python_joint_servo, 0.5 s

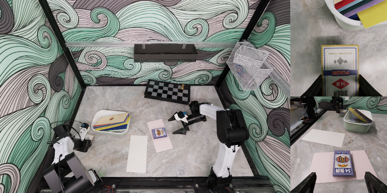R joints 7 114 70 -57 -68 -101, 300 -113 100, -17 91 -37, 98 18 0, 84. L joints 39 71 36 -39 18 51, 214 408 49, 39 -9 -92, -25 -97 -2, 57. Camera -128 53 884, 65 0 -76, -1 -100 0
right.servo_j([0.116, 1.987, 1.223, -0.991, -1.185, -1.764])
right.gripper.move(0.084)
left.servo_j([0.678, 1.245, 0.628, -0.686, 0.311, 0.885])
left.gripper.move(0.057)

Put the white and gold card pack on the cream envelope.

right.gripper.move(0.085)
left.servo_j([0.519, 0.983, 0.513, -0.866, 0.354, 0.922])
left.gripper.move(0.046)
